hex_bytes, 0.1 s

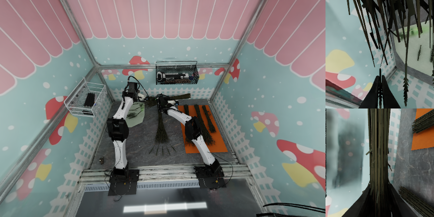R 67 699 711, 36 32 88, 11 92 -38, 36. L -235 650 713, -13 63 76, -28 72 -64, 6. Camera 884, 1 76 65, 100 -2 0

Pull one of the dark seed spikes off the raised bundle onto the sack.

7F980C8007FC8027F9FFF7808147E17FA8067F2FFF
